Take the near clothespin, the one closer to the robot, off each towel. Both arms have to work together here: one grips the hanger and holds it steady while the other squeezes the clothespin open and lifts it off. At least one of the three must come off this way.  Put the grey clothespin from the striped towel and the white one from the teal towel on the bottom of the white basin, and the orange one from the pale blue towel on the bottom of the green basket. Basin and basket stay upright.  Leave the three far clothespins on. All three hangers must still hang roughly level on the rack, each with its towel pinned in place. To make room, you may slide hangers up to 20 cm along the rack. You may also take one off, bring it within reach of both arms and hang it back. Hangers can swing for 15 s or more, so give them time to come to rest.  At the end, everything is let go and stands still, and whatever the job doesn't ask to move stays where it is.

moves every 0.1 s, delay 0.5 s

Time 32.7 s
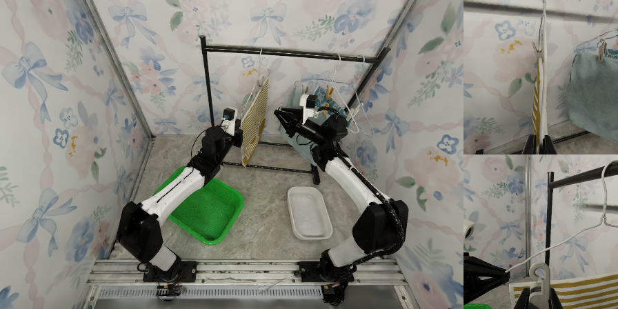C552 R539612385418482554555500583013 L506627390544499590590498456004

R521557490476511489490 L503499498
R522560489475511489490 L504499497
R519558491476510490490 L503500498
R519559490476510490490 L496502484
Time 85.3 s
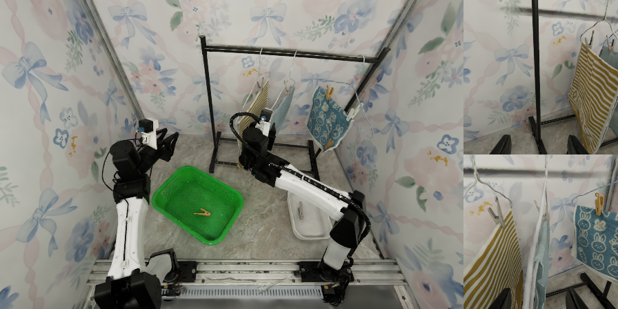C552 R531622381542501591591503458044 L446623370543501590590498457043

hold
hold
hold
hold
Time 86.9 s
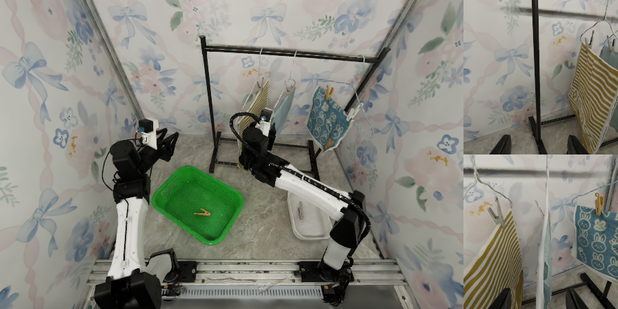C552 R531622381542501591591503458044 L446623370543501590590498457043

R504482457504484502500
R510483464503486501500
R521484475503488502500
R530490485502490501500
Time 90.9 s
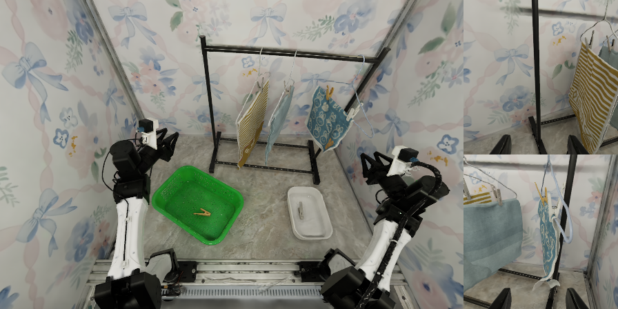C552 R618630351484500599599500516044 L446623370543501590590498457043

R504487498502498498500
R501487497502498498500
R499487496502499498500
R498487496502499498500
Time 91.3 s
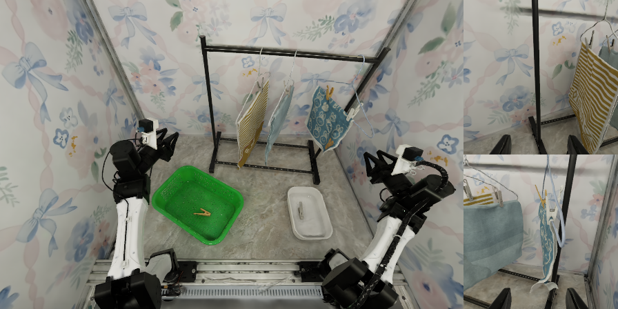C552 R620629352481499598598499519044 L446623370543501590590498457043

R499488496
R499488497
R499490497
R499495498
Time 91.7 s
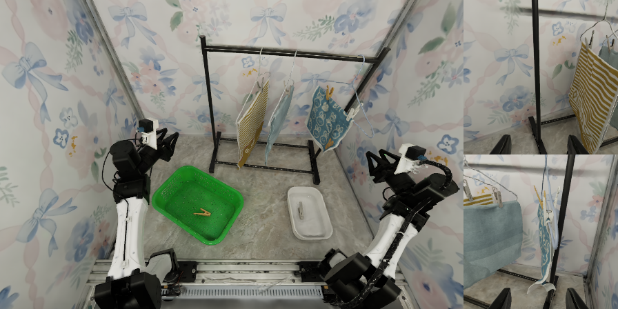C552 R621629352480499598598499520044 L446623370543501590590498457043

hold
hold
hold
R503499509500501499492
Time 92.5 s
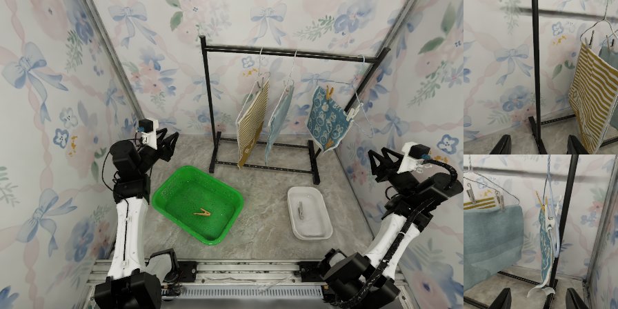C552 R621626351479498598598497521044 L446623370543501590590498457043

R506499525501504496500
R502498523501503496500
R501498522501503497500
R501499516501503497500
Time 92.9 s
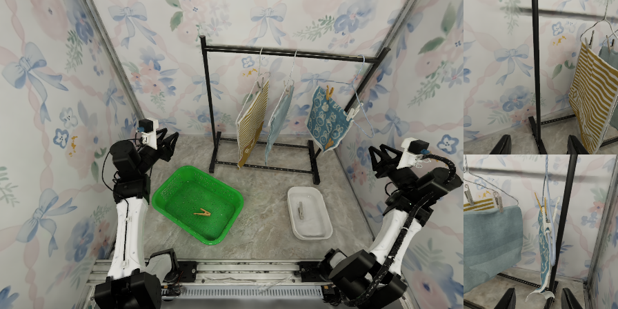C552 R622625357479498598598498521037 L446623370543501590590498457043

R501499514501503497500
R501499513501502497500
R500499513501502497500
R500500513501501497500
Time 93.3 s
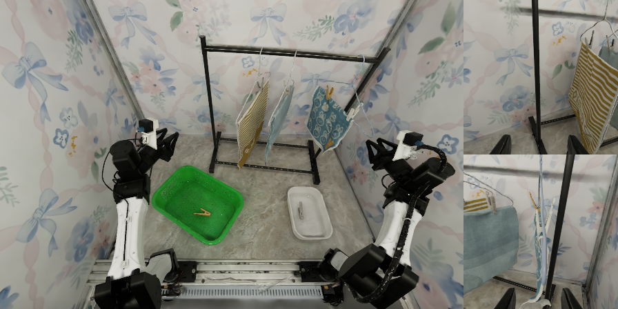C552 R622625364480499598598497520037 L446623370543501590590498457043

R500500513501501497500
R499499512501501497500
R499499512501501497500
R499499511501501497500
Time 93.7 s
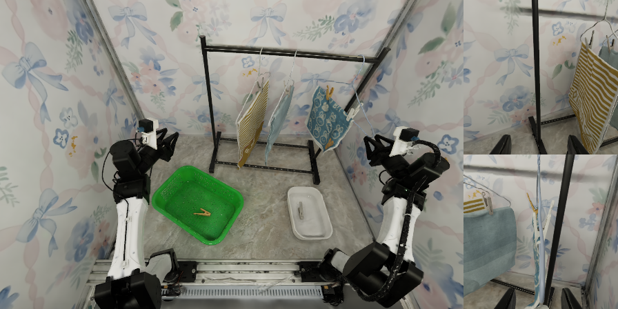C552 R622625367481499598598497519037 L446623370543501590590498457043

R500499509501501498500
R500500507
R500500505
R499500504
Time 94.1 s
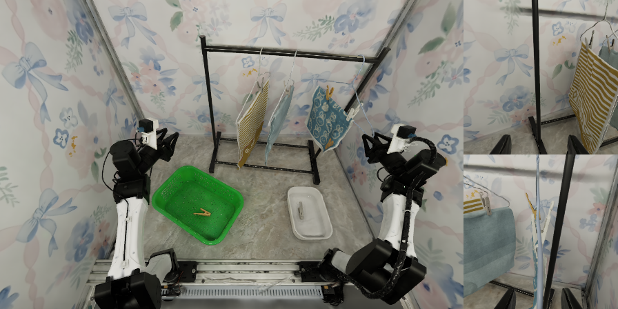C552 R622625370481499598598497519037 L446623370543501590590498457043

R499500504
R499500504
R499500504501501498464
R500501503500501498464
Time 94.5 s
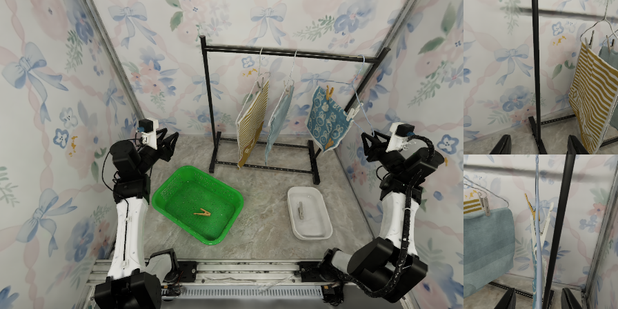C552 R622625371481499598598497519037 L446623370543501590590498457043

R501500501500501499485
hold
hold
hold
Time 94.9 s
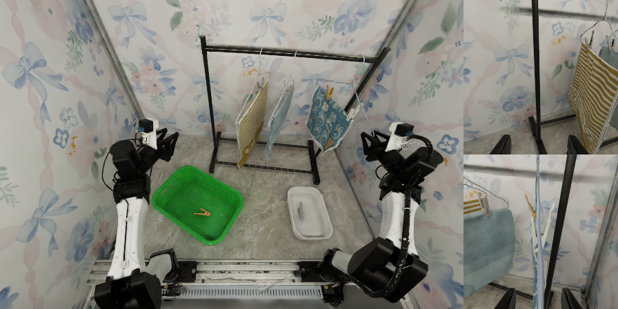C552 R622625372481499598598496519015 L446623370543501590590498457043

hold
hold
hold
hold
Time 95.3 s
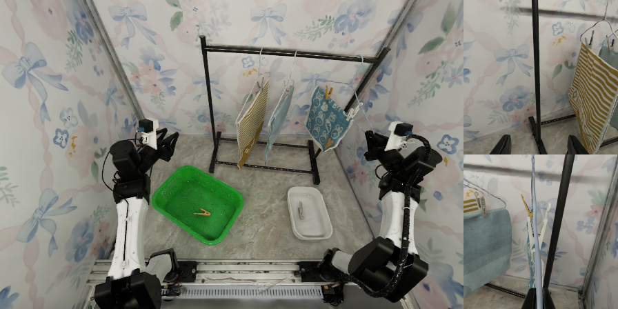C552 R622625372483498598598495517004 L446623370543501590590498457043

hold
hold
R496498500500501500498
R493495499
R484493499500505500498
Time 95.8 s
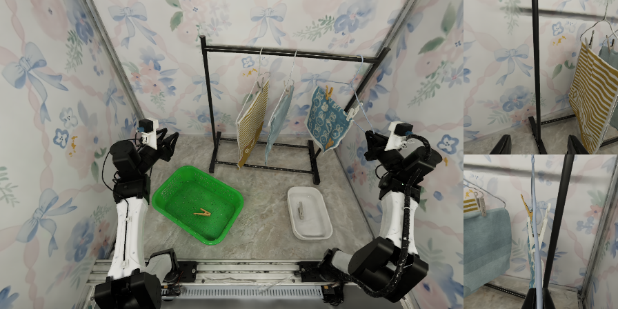C552 R622625372483499599598495517004 L446623370543501590590498457043

R478492497500508500498
R470493495500512500498
R469495495501516500498
R470499496501520500498
R473504498500523501498
R489506499499523501498
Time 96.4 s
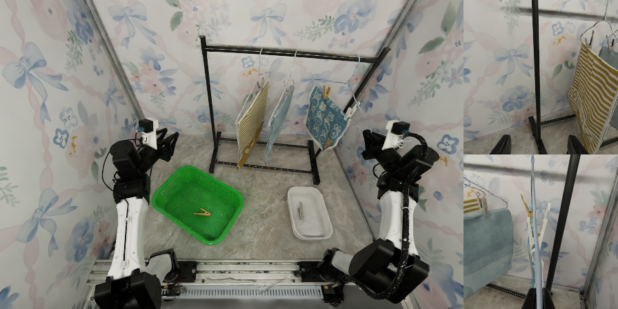C552 R617624373483500599598495517004 L446623370543501590590498457043

R493506500500525501498
R491504500501526500498
R490501499502524500498
R486500500502523500498
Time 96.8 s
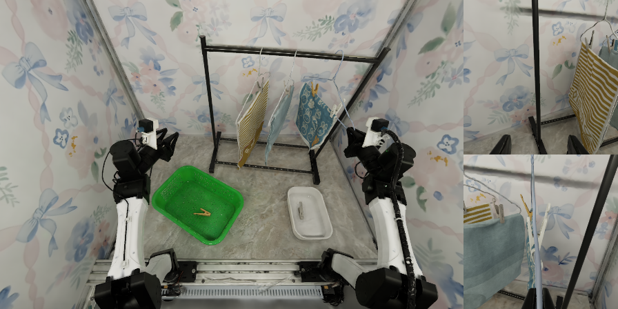C552 R599621373489499599599493511004 L446623370543501590590498457043

R488499503502526501498
R489499504502524501498
R486499504502524501498
R485498504502524501498
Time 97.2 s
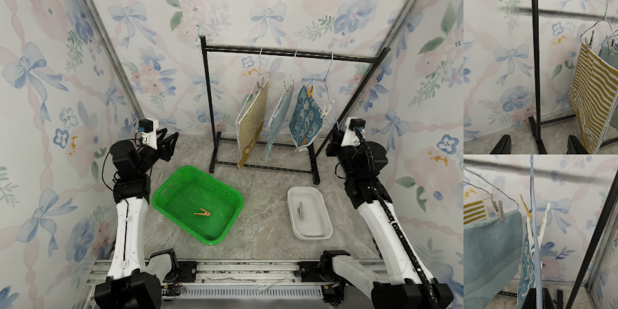C552 R587623373502501600600492498003 L446623370543501590590498457043

R489498503502521501498
R490499503502520501498
R493499502502518501498
R491499502501517501498
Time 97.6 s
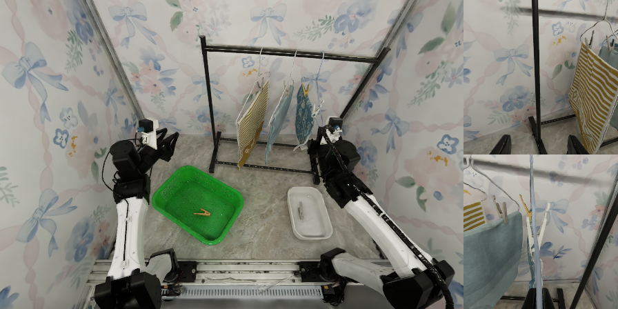C552 R577623375518500598598490482003 L446623370543501590590498457043

R496499501501513501498
R498500500501511501498
R498501500501509501498
R496502501501508501498
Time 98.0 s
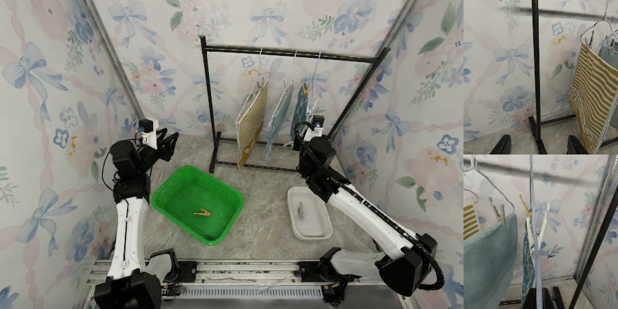C552 R569623377532499595594490468003 L446623370543501590590498457043

R495502502502508501498
R496502502501507501498
R496503502501506501498
R496504501501505501498
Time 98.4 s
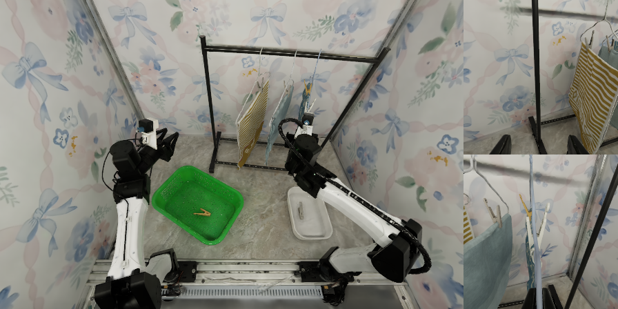C552 R565623378541499591590489459003 L446623370543501590590498457043

R497505501501505500498
R498504501501504500498
R500503501
R501502500
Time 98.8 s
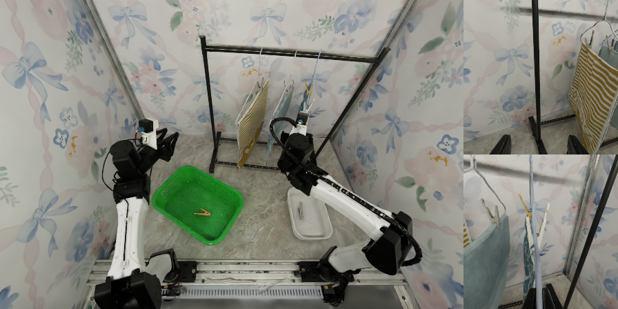C552 R563623379546498589588490454003 L446623370543501590590498457043

R501502500
R501502500
hold
R501501500500500501540
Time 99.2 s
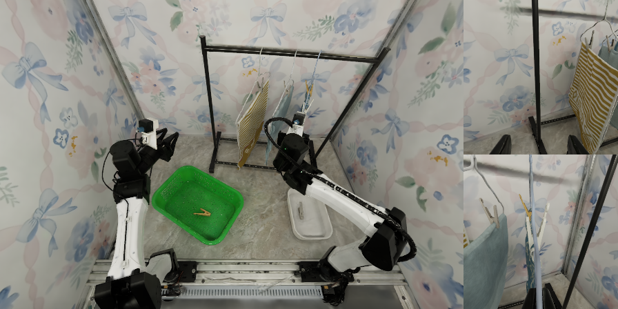C552 R562624379548498588587490452003 L446623370543501590590498457043

R501501500500500501540
R501501500500500501528
hold
hold
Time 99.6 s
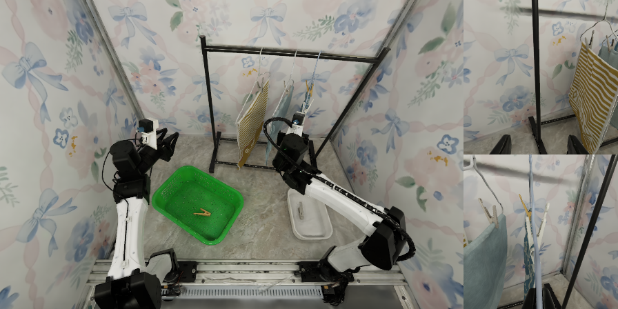C552 R562624379549497587587490451003 L446623370543501590590498457043

hold
hold
hold
hold
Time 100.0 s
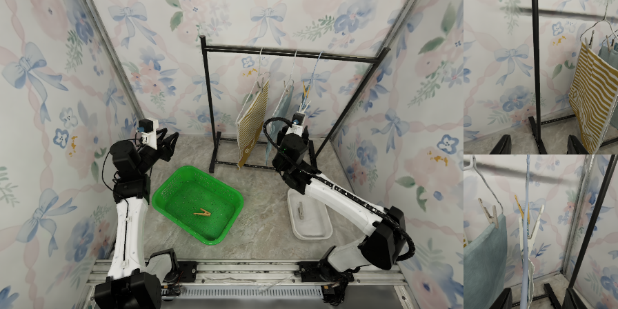C552 R562624379549497587587490451044 L446623370543501590590498457043

hold
hold
hold
hold
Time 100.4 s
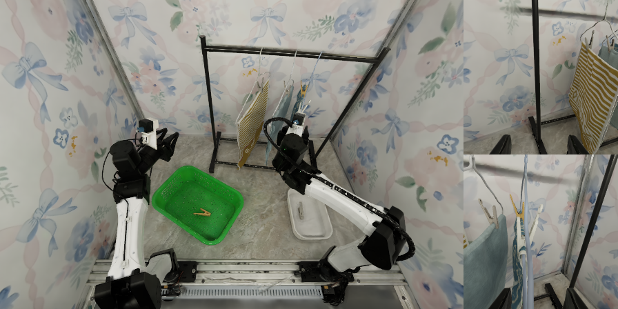C552 R561624379549498587587491451044 L446623370543501590590498457043

hold
hold
hold
hold
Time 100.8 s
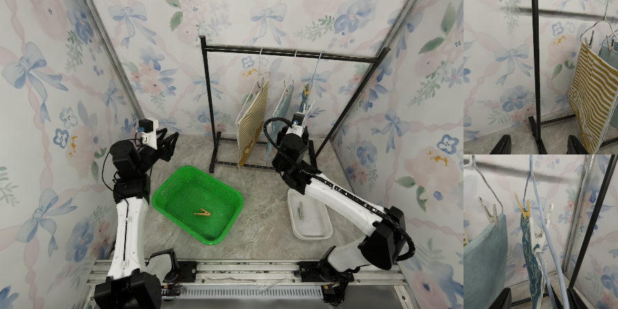C552 R561624379549498587587490451044 L446623370543501590590498457043

hold
hold
hold
hold
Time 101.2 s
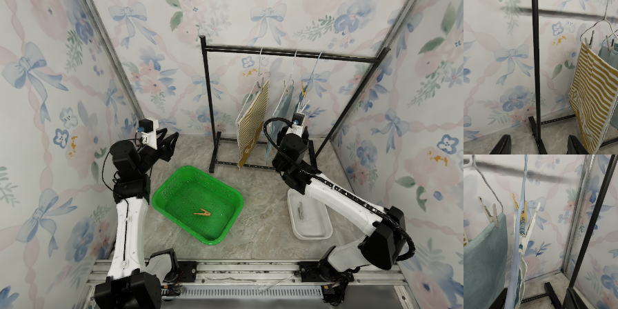C552 R561624379549498587587490451044 L446623370543501590590498457043

hold
hold
hold
hold
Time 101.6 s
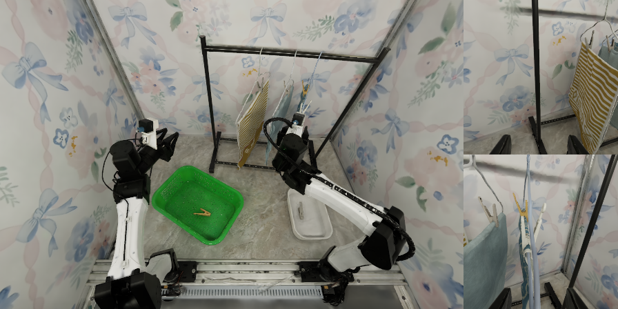C552 R561624379549498587587490451044 L446623370543501590590498457043

hold
hold
hold
hold
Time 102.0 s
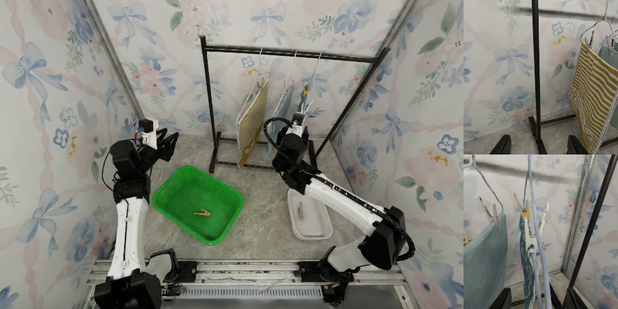C552 R561624379549498587587490451044 L446623370543501590590498457043

hold
R494500489500499500500 L515500500
R488500479500497500500 L530501499
R483501470501496501500 L541502498499501499500
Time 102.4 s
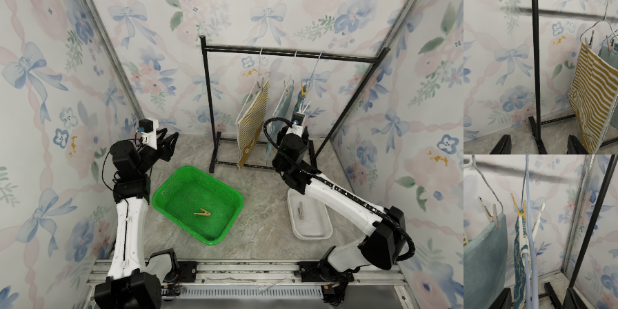C552 R561624379549498587587490451044 L446623370543501590590498457043

R487503466500493501495 L540502496
R494505467500492501495 L535505498499497499500
R498505469500491501500 L534508500498496499500
R505506475500488501500 L534509501498495499500
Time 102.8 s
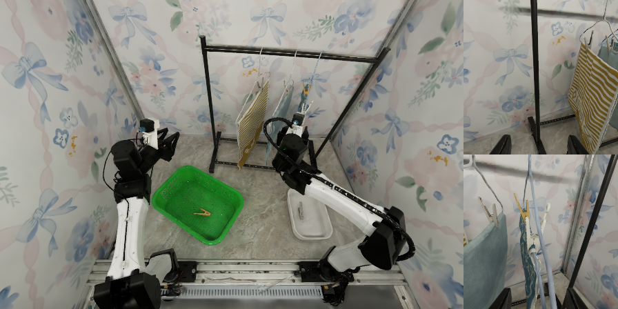C552 R560624377548498588587491452044 L450623370545501589589498455043

R510507482500485501500 L534507502499495498500
R513509488499482501500 L534507503499495498500
R513509493499480501500 L533507506499494498500
R512510497499479500500 L535507507499495498500
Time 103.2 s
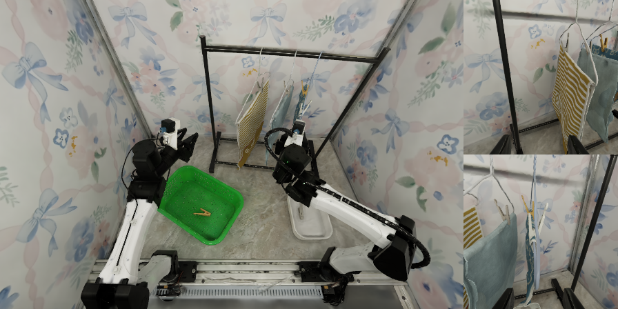C552 R558622366541497591591494459040 L467622368550501587587498450043

R508514499498477499500 L535504506500495498500
R504515506497476499500 L535500505501495497500
R502515511497475500500 L535495504502495496500
R500515515497474500500 L535489503503495496500
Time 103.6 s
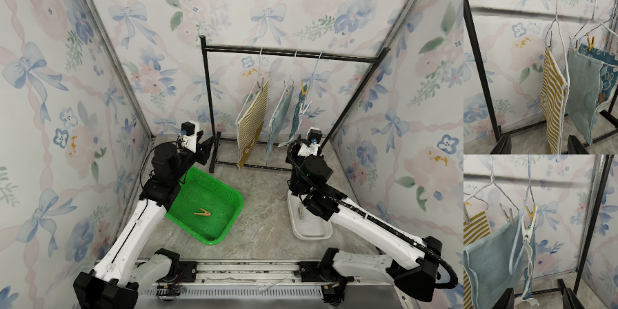C552 R565620359529495596596500471040 L482624367551501586586497449043

R496516525496473500500 L536486503503496495500
R493515533496472501500 L537486503504496495500
R491512538497471502500 L537488503503497495500
R491506540499470503500 L538490502503497495500
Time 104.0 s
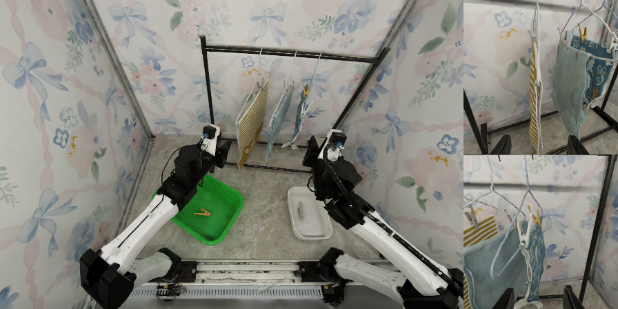C552 R574618359514493599599503486040 L496629366552505586586497449043

R491496540502470505500 L539490502502497495500
R493485538506471506500 L540489501502497495500
R489481523507477504500 L540489500502497495500
R486484509507483503500 L539489499502497496500
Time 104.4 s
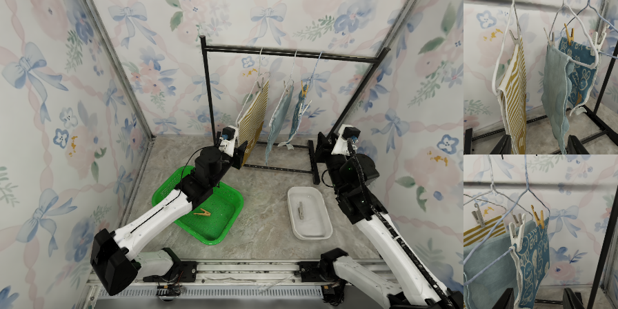C552 R580622368498497600600503502040 L510629366552504585586497448043

R485486498506489501500 L537490499502497496500
R489487497505493501500 L526491500501497496500
R493490499504496501500 L521492500501497497500
R495491499504497501500 L517493501501497497500
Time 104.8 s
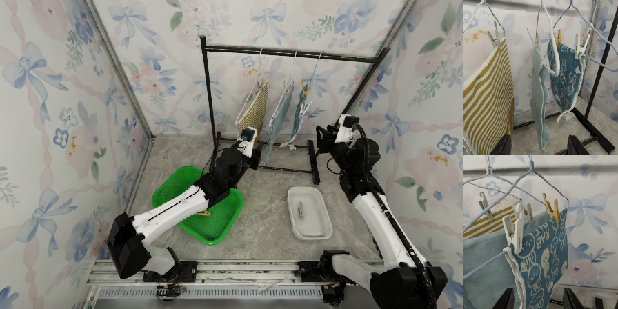C552 R584624382478499598597509522040 L525628365552503585585496448043

R497492500503498501500 L519493500501498497500
R498495500 L518496500
R499498501 L516497500
R500502502 L513497500
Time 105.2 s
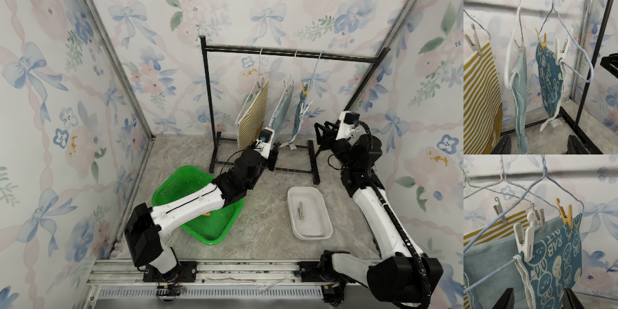C552 R581623382470497595595509530040 L535627364552501586586496448043

R500504502 L512497500
R500504502 L512498500
R500504502 L512498500
R500503501 L512499500
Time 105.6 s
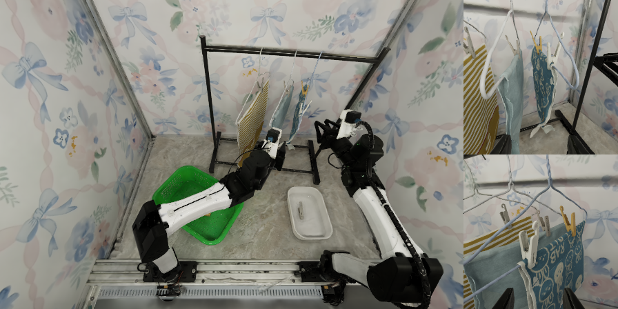C552 R580620381469493595594509532040 L541626363551500586586495449043

R500502501 L509499500
R500502500 L506500501
L504500501
L504500502
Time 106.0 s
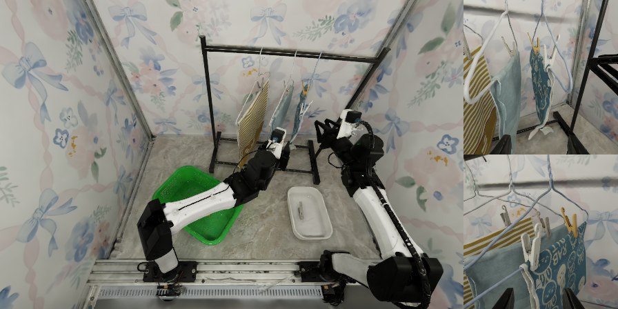C552 R580620381469493595594509532040 L544626363550500586586495450043

L504500501
L504500501
L504502501
L503502500
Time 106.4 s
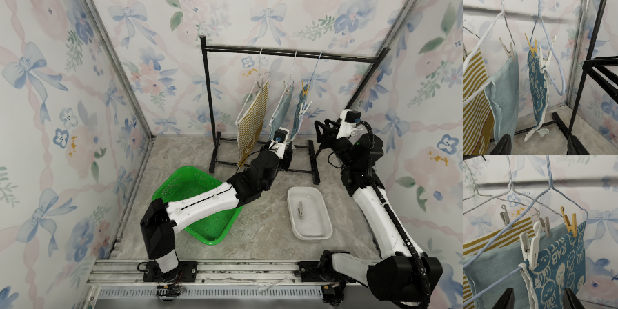C552 R580620382469493595594509532040 L545625363550499586586495450043

hold
hold
hold
hold
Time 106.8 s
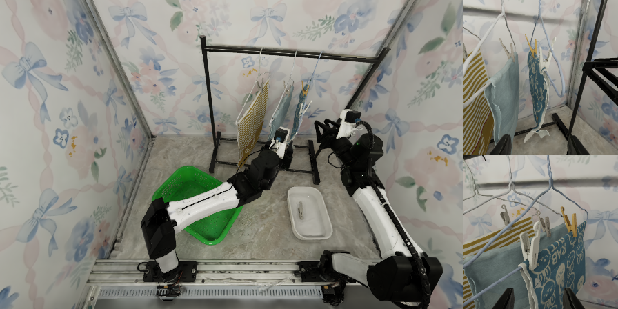C552 R580620381468493595594509532040 L546625363550499587586495450043

hold
hold
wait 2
R499500503500498499500 L510498505501497499500
R497500507501497499500 L519496511501493499500
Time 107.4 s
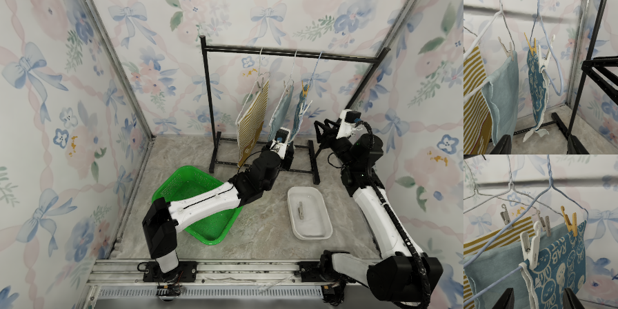C552 R580620382468494595594510532040 L546626363550500587586494450043

R496499509501496499500 L527497515501491499500
R495496511502495499500 L527502516500489500500
R495491509503495499500 L519505517500490501500
R495487507505495499500 L513505519500492502500
R496487507505495499500 L506506520499494503500
R497488507505495499500 L505506520499497504500
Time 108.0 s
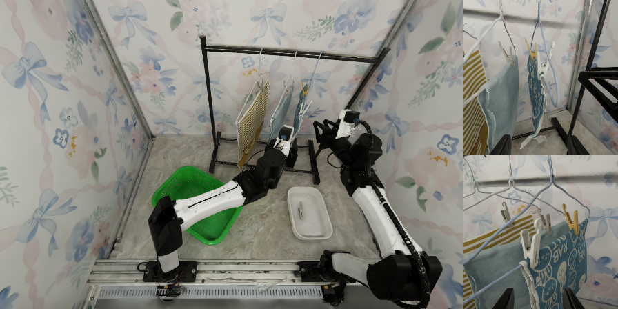C552 R579623383467496594594510533040 L552623365547496588588492453043

R498488505505496499500 L502508515499498505500
R499488504505497499500 L501510517498498505500
R499488503505497500500 L502512516498499506500
R500487504505498500500 L503511515498500505500
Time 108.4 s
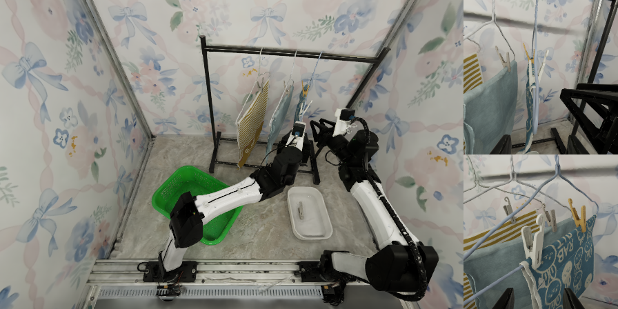C552 R577623386462497593592510538040 L559622370539494592591489460043

R501489504505498500500 L503513515498500506500
R501489504505498500500 L504513514498500506500
R501489504505498500500 L505512513499501505500
R501489504505499500500 L505512512498501505500
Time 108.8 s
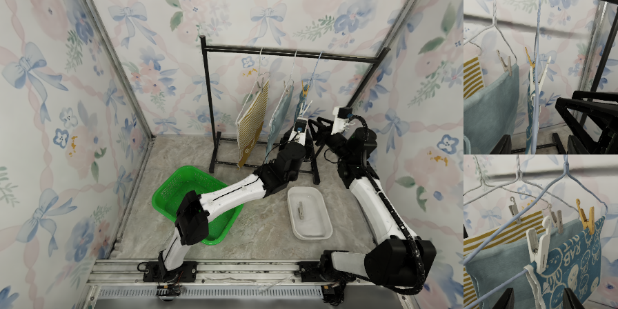C552 R576623387459497591590510542040 L560620373538493592592489462043

R502489503504499500500 L504512513498501505500
R502489502504499500500 L503511511498501505500
R503489502504500500500 L502512508498501505500
R503490502504500500500 L502512506498501505500
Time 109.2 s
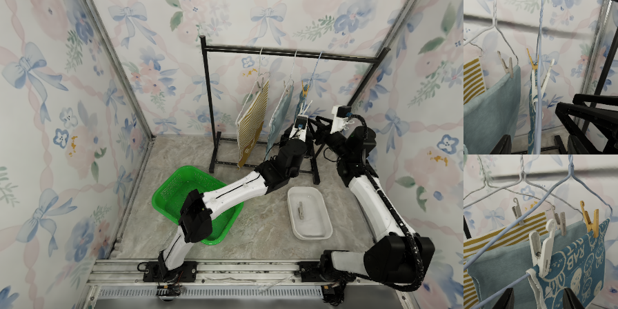C552 R575623388456496590589510544040 L560620376537494593592489463043

R503491502504500500500 L502512506499501504500
R504491502504500500500 L502511506499501504500
R503492501503500500500 L502511506499501504500
R503494500 L502511505499501504460
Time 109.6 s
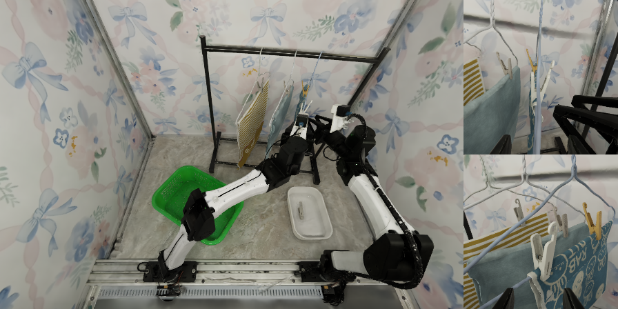C552 R574622389455495589589509545040 L561620378537494593592490463043

R502496500 L501510504499501504460
L501507501499501503477
L500505501
L499505501
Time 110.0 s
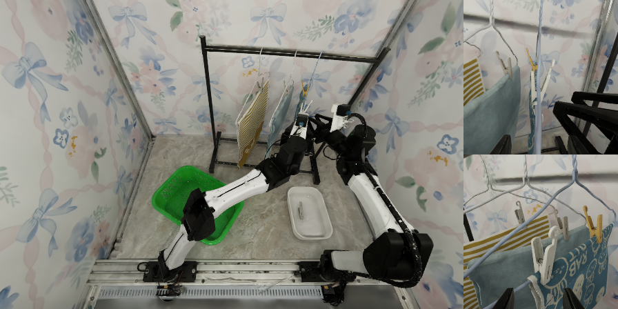C552 R575621389455494589589508545040 L561621378537495593592490463043

L498505501
L498505501
L498505501
L499505501
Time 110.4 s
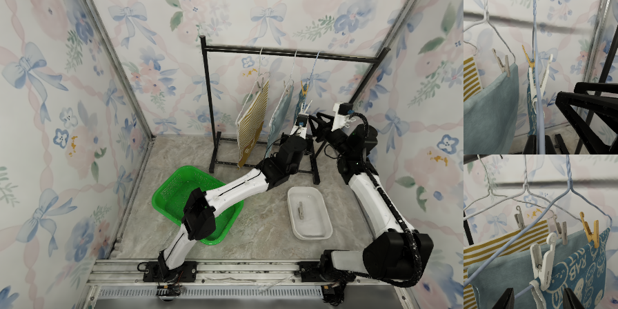C552 R575620389455492589589508545040 L562622379539495592592492461003

L499504501
L499504501
L499504501
L499504500
L499504500
L499504500
